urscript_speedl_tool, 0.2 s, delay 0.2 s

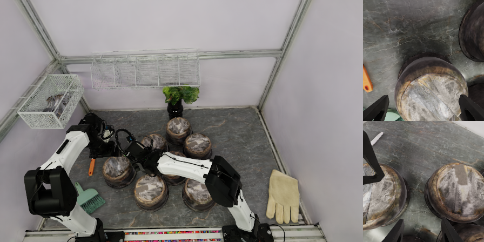R -208 752 439, -36 71 61, 82 -6 57, 50. L -357 772 459, 13 98 17, 99 -12 -3, 93. Camera 893, -2 76 65, 100 2 0

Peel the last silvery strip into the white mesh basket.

speedl(in_tool([0.006, -0.099, 0.015, 0.11, 0.03, -0.09]), a=5) # right
rq_move(117) # right
speedl(in_tool([-0.056, 0.004, -0.006, -0.41, 0.07, 0.54]), a=5) # left
rq_move(221) # left
